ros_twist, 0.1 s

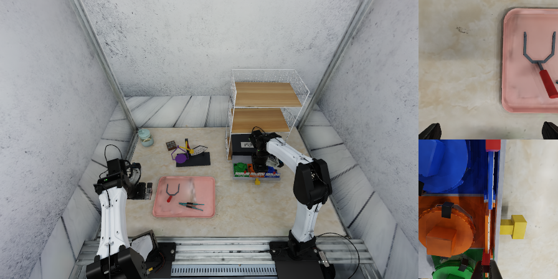R 348 -191 90, 0 0 -100, -100 4 0, 6. L 198 364 157, 31 -1 -95, 1 -100 1, 93. Camera -135 56 890, 66 0 -75, -1 -100 0

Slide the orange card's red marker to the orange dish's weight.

right_twist: {linear: {x: -0.007, y: -0.050, z: 0.000}, angular: {x: 0.00, y: 0.00, z: 0.00}}
right_gripper: {position: 0.001}
left_twist: {linear: {x: 0.000, y: 0.000, z: 0.000}, angular: {x: 0.00, y: 0.00, z: 0.00}}
left_gripper: {position: 0.093}
